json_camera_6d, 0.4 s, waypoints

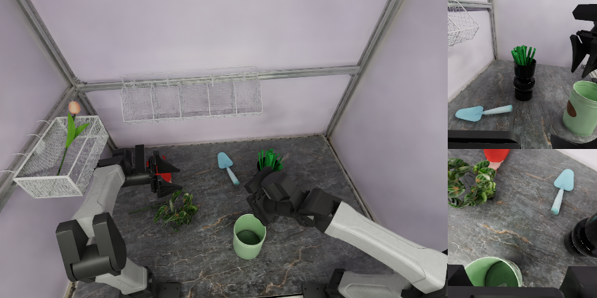R 119 206 697, -44 14 89, 72 -54 44, 37. L -162 107 754, 95 -9 29, 27 71 -65, 74. Camera 858, -2 -66 -75
{"right": {"position": [0.119, 0.206, 0.697], "rotation": [-0.539, -0.831, -0.137, 0.717, -0.538, 0.445], "gripper": 0.037}, "left": {"position": [-0.162, 0.107, 0.754], "rotation": [0.147, -0.694, -0.705, 0.265, 0.714, -0.648], "gripper": 0.074}}

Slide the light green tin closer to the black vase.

{"right": {"position": [0.119, 0.222, 0.714], "rotation": [-0.540, -0.830, -0.138, 0.714, -0.539, 0.447], "gripper": 0.038}, "left": {"position": [-0.162, 0.107, 0.753], "rotation": [0.147, -0.694, -0.705, 0.265, 0.714, -0.648], "gripper": 0.074}}
